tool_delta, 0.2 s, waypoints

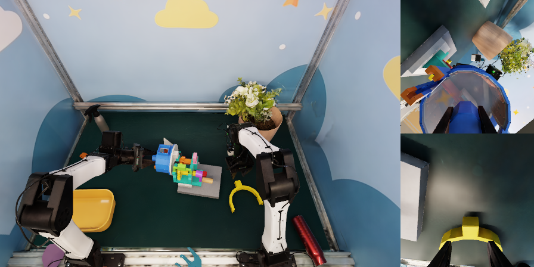R 168 835 450, 3 97 -22, 97 2 25, 46. L -181 747 481, 91 35 22, 10 -71 69, 30. Camera 898, 0 77 63, 100 0 0

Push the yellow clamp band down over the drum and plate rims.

R494501499497496500501 L500500500500500500470
